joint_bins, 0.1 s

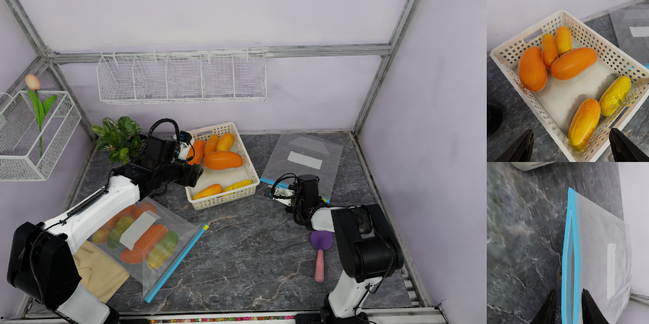R joints 8 99 40 20 -2 -68, 420 -239 38, 77 15 -63, 64 -28 72, 28. L joints -26 94 76 -25 -1 0, 421 100 190, 65 -32 -69, -44 -90 1, 72. Camera -121 -60 875, 63 -1 -77, -3 -100 -1

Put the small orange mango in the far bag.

128 129 128 129 128 128 78 128 128 128 128 128 128 204
